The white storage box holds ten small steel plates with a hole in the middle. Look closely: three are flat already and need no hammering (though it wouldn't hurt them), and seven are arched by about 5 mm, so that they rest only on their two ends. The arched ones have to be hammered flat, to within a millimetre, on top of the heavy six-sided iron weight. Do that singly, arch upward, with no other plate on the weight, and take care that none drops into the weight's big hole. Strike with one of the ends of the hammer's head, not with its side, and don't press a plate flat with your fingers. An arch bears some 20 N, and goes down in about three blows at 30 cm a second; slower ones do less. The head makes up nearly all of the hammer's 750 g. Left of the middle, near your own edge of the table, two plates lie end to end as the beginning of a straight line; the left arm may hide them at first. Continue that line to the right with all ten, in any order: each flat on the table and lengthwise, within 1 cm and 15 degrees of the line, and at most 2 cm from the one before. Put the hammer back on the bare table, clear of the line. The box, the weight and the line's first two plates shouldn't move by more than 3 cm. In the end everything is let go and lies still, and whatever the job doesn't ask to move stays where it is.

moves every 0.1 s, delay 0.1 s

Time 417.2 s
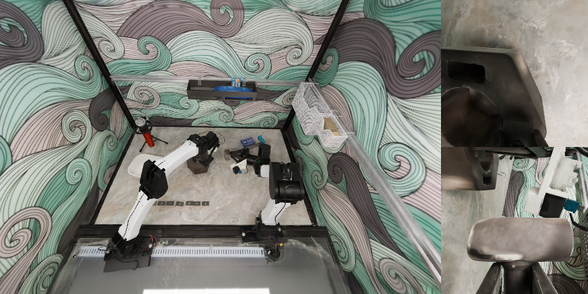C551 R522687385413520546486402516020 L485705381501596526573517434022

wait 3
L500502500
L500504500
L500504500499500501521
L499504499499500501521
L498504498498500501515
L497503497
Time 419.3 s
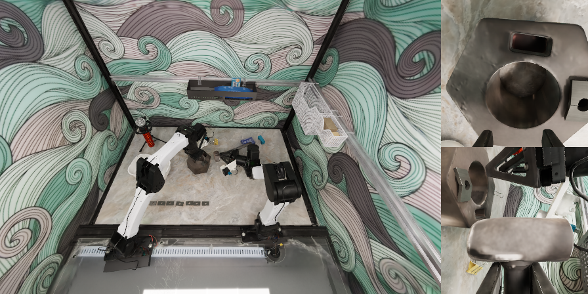C551 R504687381411520541485402515020 L468700387504599516575507435041

R464507509499507501490 L471483513501506489500
R463505510500507501490 L482485507501506491500
R462501512502507501490 L494484503502505493500
R475492516504507501490 L504482499503505494500
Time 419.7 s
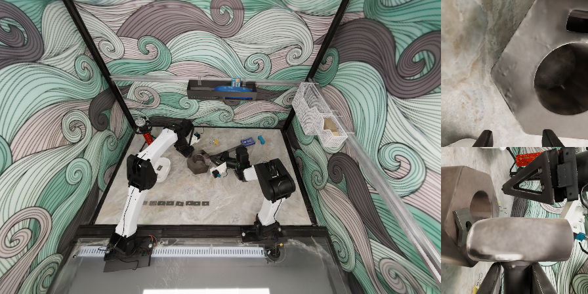C551 R491692378411524539483404521020 L458701391509599514576502435041

R488484520506508501490 L509481496503505495500
R498479521507508502490 L508482496503505495500
R502480520506508501490 L507482496503504496500
R502497516505506505490 L506483497503503496500
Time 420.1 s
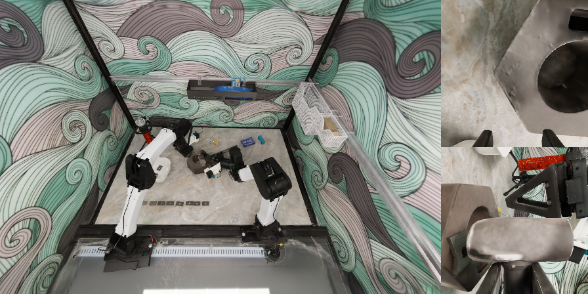C551 R488692379412525540483404521020 L459699391512598514574500433041

R501511515505505509490 L505488499502502497500
R501524514506505513490 L502497499
R502536510504504515490 L500503500
R504507506505504509490 L499505500
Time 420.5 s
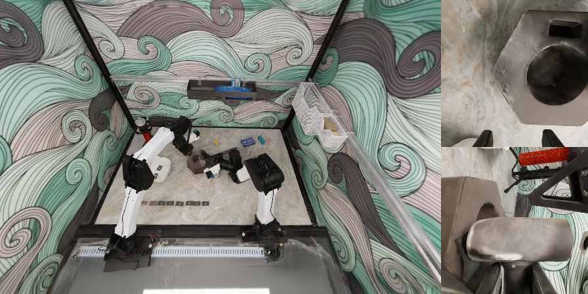C551 R486697381410514541492402517020 L461695390516597516572500431041

R507490505501506499490 L499504500
R510478506498507491490 L499504500
R509466507500507488490 L499504500
R507485508503507495490 L499503500
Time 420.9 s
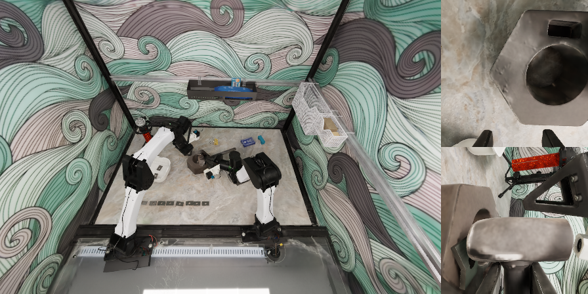C551 R487692380410517540490402518020 L461695390516597516572500431041

R505513511502506502490 L499503500
R504539513500506507490 L499503500
R504550511499506510490 L499503500
R506514508503506506490 L499503500
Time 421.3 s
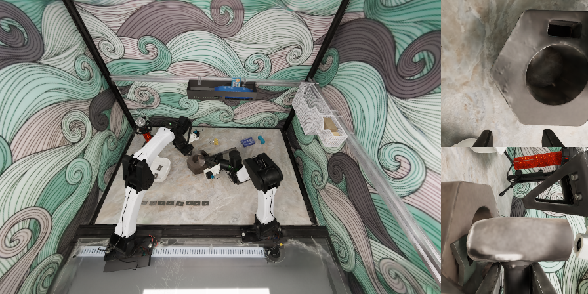C551 R486697381409512540494401516020 L461695390516597516572500431041

R508492507501507497490 L499503500
R509479507497508490490 L499502501
R509466507499508487490 L499502501
R507485508502507494490 L499502501
